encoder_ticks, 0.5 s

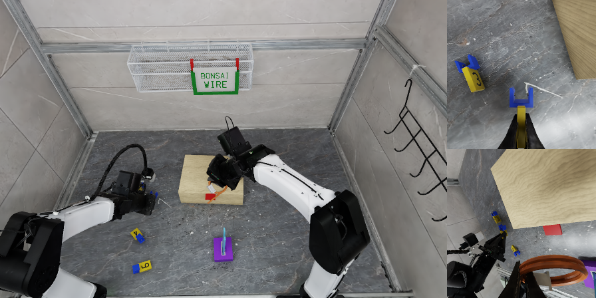R joints 34 98 82 -40 -18 65, 343 -20 193, 28 54 -79, -34 -71 -61, 7. L joints -14 88 41 -11 1 3, 340 212 55, 51 -15 -85, -29 -96 0, 7. Camera -129 -58 885, 65 0 -76, -1 -100 -1
2429,3162,2979,1593,1848,2782,7,1885,3044,2513,1918,2059,2080,7

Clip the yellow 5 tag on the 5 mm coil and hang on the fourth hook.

2429,3162,2979,1593,1848,2782,0,1886,2982,2573,1780,2060,2080,0
